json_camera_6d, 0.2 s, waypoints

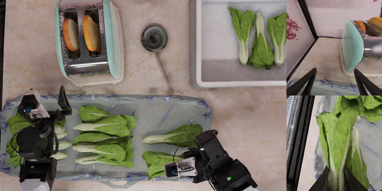R 129 209 856, -46 12 88, -14 -99 7, 30. L -294 -11 818, -8 -91 40, 99 -10 -4, 94. Camera 953, -3 -4 -100
{"right": {"position": [0.129, 0.209, 0.856], "rotation": [-0.876, 0.087, -0.474, -0.135, -0.988, 0.069], "gripper": 0.030}, "left": {"position": [-0.294, -0.011, 0.818], "rotation": [-0.080, -0.397, -0.914, 0.994, -0.101, -0.043], "gripper": 0.094}}

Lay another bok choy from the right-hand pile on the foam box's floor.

{"right": {"position": [0.126, 0.204, 0.853], "rotation": [-0.880, 0.088, -0.466, -0.129, -0.990, 0.056], "gripper": 0.025}, "left": {"position": [-0.294, -0.011, 0.818], "rotation": [-0.080, -0.397, -0.914, 0.994, -0.102, -0.043], "gripper": 0.094}}
